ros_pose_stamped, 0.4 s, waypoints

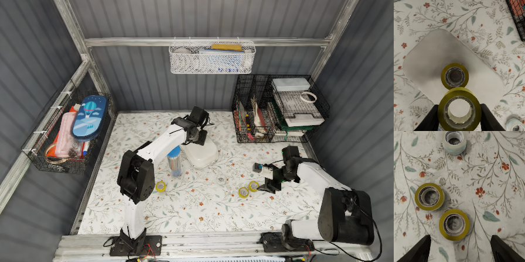R 237 -235 60, 17 53 -83, 96 -26 3, 70. L 428 47 148, 47 -17 -87, -34 -94 1, 47. Camera -133 62 889, 63 -1 -77, -2 -100 0
right_pose: {position: {x: 0.2372, y: -0.2350, z: 0.0604}, orientation: {x: -0.757, y: -0.585, z: -0.241, w: 0.165}}
right_gripper: {position: 0.0699}
left_pose: {position: {x: 0.4276, y: 0.0470, z: 0.1485}, orientation: {x: 0.952, y: -0.164, z: 0.255, w: 0.047}}
left_gripper: {position: 0.0475}

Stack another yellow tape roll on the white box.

right_pose: {position: {x: 0.2316, y: -0.2323, z: 0.0604}, orientation: {x: -0.758, y: -0.581, z: -0.236, w: 0.180}}
right_gripper: {position: 0.0701}
left_pose: {position: {x: 0.4278, y: 0.0481, z: 0.1456}, orientation: {x: 0.952, y: -0.166, z: 0.253, w: 0.046}}
left_gripper: {position: 0.0039}
